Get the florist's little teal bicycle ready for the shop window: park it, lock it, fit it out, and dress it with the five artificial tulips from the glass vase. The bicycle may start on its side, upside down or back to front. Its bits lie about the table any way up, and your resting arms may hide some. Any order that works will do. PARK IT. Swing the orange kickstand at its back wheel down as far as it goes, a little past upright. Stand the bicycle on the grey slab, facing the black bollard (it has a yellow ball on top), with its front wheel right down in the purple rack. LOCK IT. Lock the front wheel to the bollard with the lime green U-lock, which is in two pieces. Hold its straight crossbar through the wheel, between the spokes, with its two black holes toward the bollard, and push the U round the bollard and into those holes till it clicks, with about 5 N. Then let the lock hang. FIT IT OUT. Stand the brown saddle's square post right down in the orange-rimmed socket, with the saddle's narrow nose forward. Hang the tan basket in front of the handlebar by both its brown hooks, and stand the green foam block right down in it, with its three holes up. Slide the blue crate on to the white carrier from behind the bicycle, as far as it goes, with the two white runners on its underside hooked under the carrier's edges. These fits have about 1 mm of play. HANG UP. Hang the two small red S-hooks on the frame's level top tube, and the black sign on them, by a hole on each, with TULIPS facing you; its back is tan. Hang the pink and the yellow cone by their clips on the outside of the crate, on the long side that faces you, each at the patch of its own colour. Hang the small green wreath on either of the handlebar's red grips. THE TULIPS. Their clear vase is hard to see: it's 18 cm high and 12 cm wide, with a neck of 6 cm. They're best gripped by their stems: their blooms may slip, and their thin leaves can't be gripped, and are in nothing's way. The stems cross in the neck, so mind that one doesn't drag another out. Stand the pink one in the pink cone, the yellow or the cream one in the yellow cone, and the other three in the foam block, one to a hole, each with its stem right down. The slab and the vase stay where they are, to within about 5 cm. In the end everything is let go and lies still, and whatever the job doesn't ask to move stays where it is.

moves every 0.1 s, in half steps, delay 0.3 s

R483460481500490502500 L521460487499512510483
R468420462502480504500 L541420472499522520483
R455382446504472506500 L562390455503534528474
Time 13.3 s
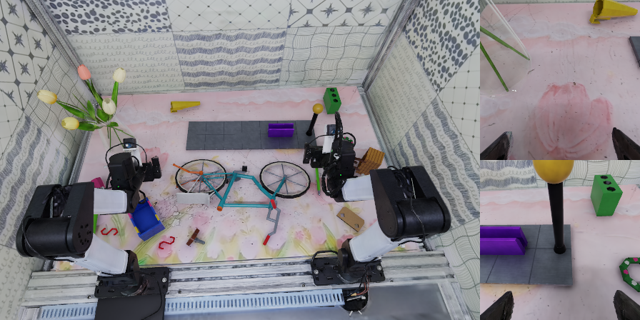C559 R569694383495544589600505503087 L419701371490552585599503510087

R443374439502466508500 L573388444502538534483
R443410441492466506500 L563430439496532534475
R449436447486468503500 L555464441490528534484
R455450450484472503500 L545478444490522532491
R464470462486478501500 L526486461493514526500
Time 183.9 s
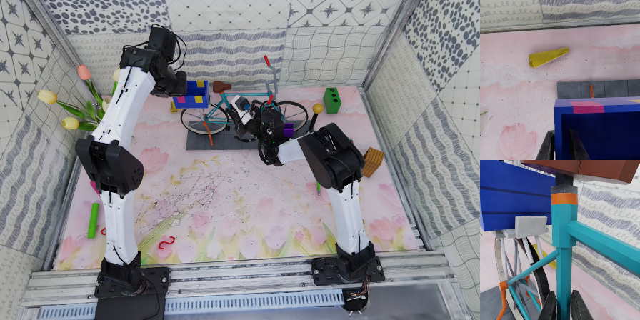C559 R491675408428501569568482571011 L453658408501586551600499499011

L504506494
L504506494
L504506494
L504506494
L504508494
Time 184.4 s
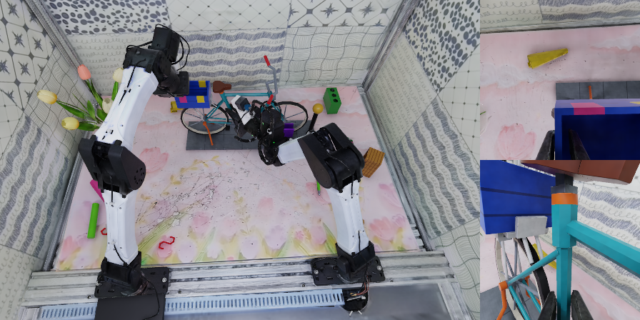C559 R491675408428501569568482571011 L454658408500586551600500500011

L504506494
L504506494
L504506496
L502506496
L502506496
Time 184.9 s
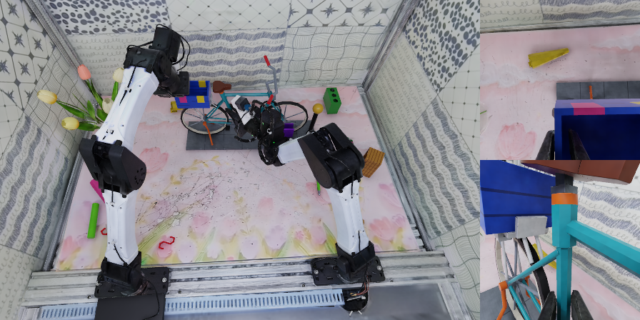C559 R491675408428501569568482571011 L454658408499586551600501500011

L502506496
L502506496
L502506496
L502506498
L502506498
L502506498
L502506498
L502506498
R500500500500502500524 L502506498498500500511
R500500500500502500524 L502506498498500500511
R500498500500502502519 L498502500500500500506
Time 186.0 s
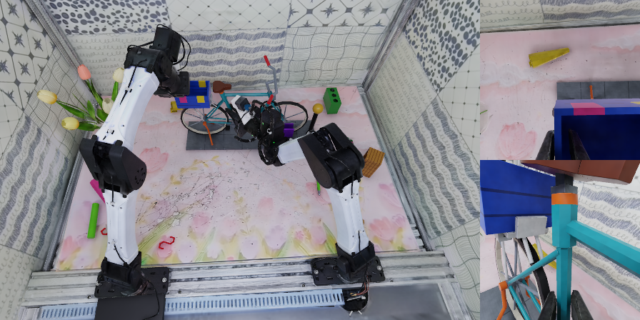C559 R491675408428501569568482571011 L454658407499586551600501501011

R498496498 L492496504
R496496496 L492496502
R496496496 L492496502
R500496492 L492490500504500500500
R507496488 L492482496
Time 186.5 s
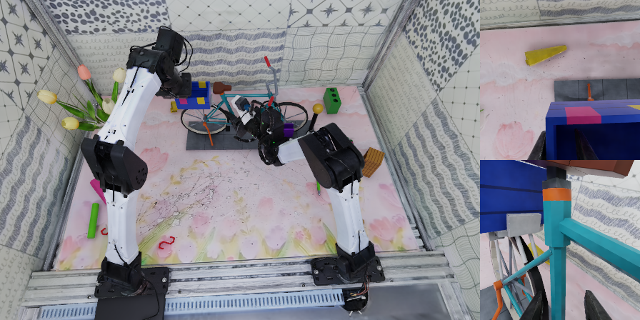C559 R492675409429501570569481570034 L455659407500587550600501500021

R513496483 L492472494506500500500
R517494481 L492462492508500500500
R523484477 L492450492518500501500
R527466475506498506500 L492438492526500501500
R521452481510498508500 L492436494526500501500
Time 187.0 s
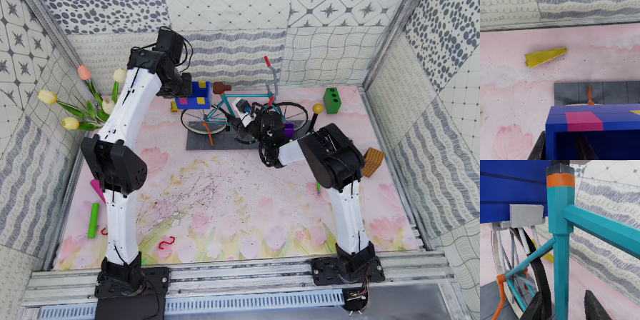C559 R493678407429503570569482570034 L455660408500586551600500500021

R521440485512498509500 L494430504530498502500
R521438489514500509500 L493426514532498502500
R523446487512500509500 L491424514534498502500
R523450487512500509500 L491420512534498502500
R521452487512498509500 L491418512536498502500
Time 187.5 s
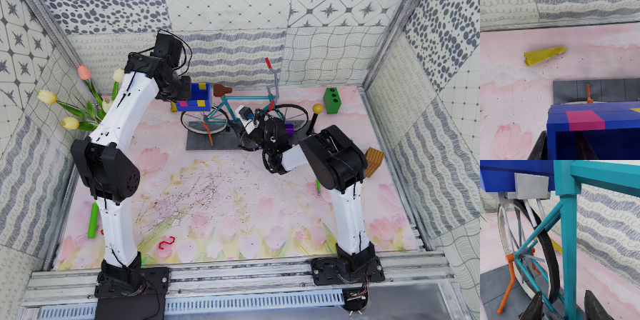C559 R495682403428507569568483572034 L455659405501584554600499499021

R521452487510500508500 L491414512536496502500
R518448491512500509500 L491416514534496502500
R514446495512500509500 L491420514530496502500
R510448499512500509500 L491426512526498501500
R510452501510500507500 L493430510524498501500
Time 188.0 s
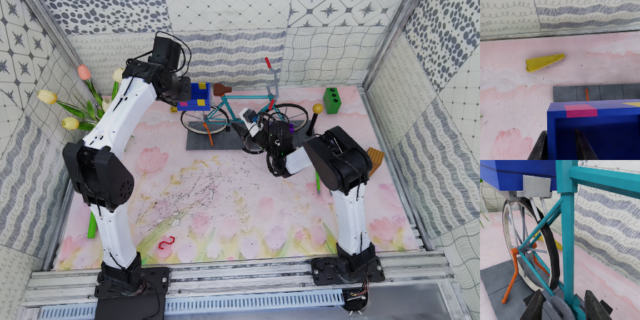C559 R498682400428507570568483571034 L455657405501580560600500499021

R508454498510500507500 L494432508524498501500
R508454498510500507500 L494432508522498501500
R506460500508500506500 L494436508520498499500
R504474500506498504500 L494452508516498499500
R502492500 L496472508510498501500
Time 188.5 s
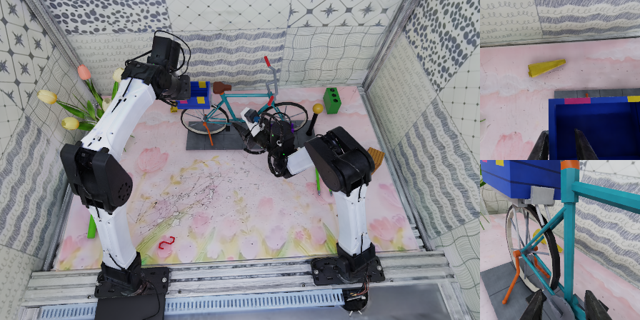C559 R499679399428505570568482571034 L455654406500577564600500499021

L498490508
R498504500 L498498504
R498504500
R498504500 L500504502
R500504500 L500506502
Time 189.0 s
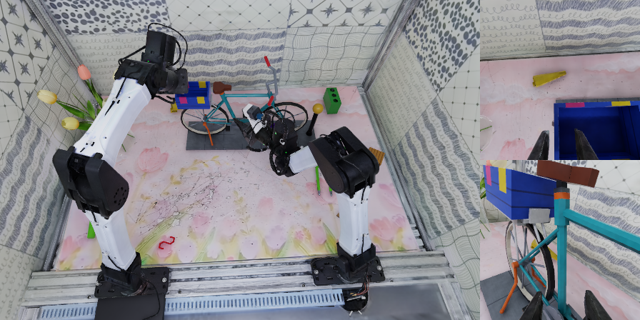C559 R500675399428500569568482571034 L454647406500571570600500500021

L500508502
L500510500
R500504500 L500510500
L500510500
L500510500
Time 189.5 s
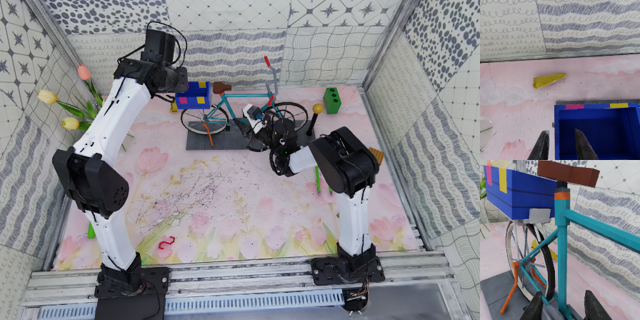C559 R500675399428500569568482571034 L454646407500571571600500500021

R500504500 L500510500
R499486478494504494500 L485508473494496498511
R498470458491506486500 L473506447492492496511
R499454444489508481500 L462504424492488494506
R509440438491508484500 L456488414497486490511
R525456441487510485500 L450478415499484488511
R543480442479512485500 L446486417499482488507
R532504464481510485500 L463496444497486490500
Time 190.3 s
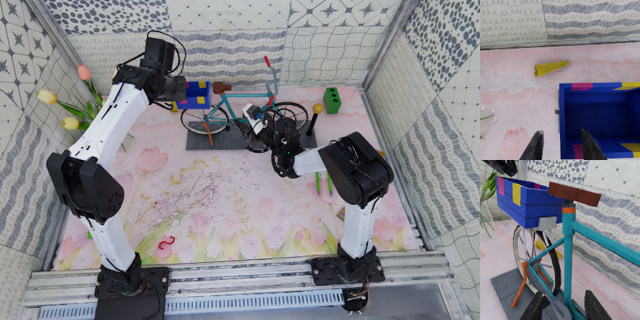C559 R500668393429504570568481571034 L452650400498575566600501501034

R534502462479510487500 L467512444495488490510
R538500458479510489500 L465522440493488490510
R549492446474510491500 L456532424491486490505
R534490460482508495500 L467512444497488490500
R538490462480508497500 L469510448497488490500
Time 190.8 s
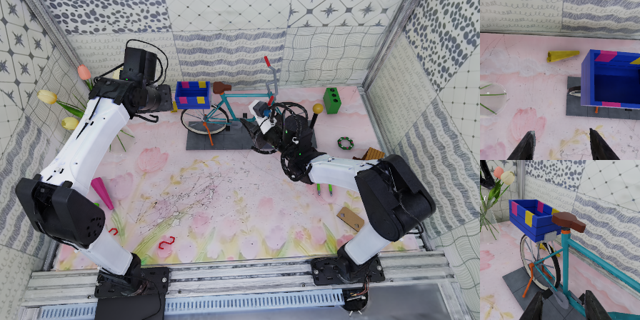C559 R507657384433511573571482568034 L444649387496576565599497510049

R546502462474510495500 L465522446495488488500
R558500453470512494500 L455542434491486488500
R546498464478510497500 L469528448495490490500
R552498467476512499500 L472524455497490490500
R554508467470512496500 L470530454495490490500
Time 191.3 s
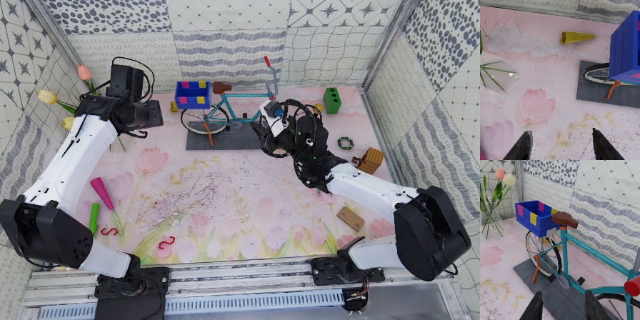C559 R514650374435517574573488567034 L436654376493579560598495518052

R566500457468512498500 L457546442491486490500
R550494466476510499500 L468532454495490490500
R550484466478508501500 L470532458495490490500
R550480466474508503500 L468536458495490490500
R564472459472510505500 L458552450490488492500
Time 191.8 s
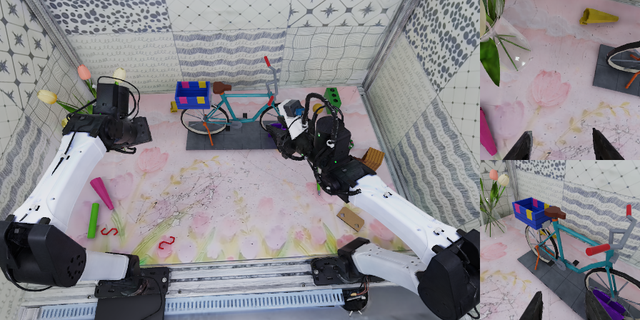C559 R525644367440524576578496563034 L427661367490583555596494526052

R544474466478506505500 L472538461494492492500
R544478462476504507500 L474538465494494492500
R548488462470504506500 L468540464494494492500
R564482457466508508500 L456552456490490493500
R544480462476504507500 L472540467492494494500
